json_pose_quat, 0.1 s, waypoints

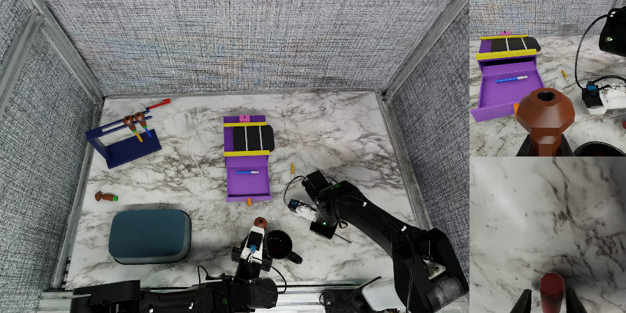R 212 -231 21, -10 -15 -98, 86 -51 -1, 28. L 183 -17 141, 92 -31 -25, -30 -95 6, 20. Camera 32 49 914, 44 -1 -90, -2 -100 0
{"right": {"position": [0.212, -0.231, 0.021], "rotation": [0.039, 0.865, 0.495, -0.079], "gripper": 0.028}, "left": {"position": [0.183, -0.017, 0.141], "rotation": [0.116, 0.783, -0.104, 0.602], "gripper": 0.020}}

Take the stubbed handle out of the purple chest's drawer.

{"right": {"position": [0.227, -0.218, 0.060], "rotation": [0.037, 0.866, 0.494, -0.062], "gripper": 0.029}, "left": {"position": [0.203, 0.018, 0.162], "rotation": [0.125, 0.786, -0.100, 0.597], "gripper": 0.000}}
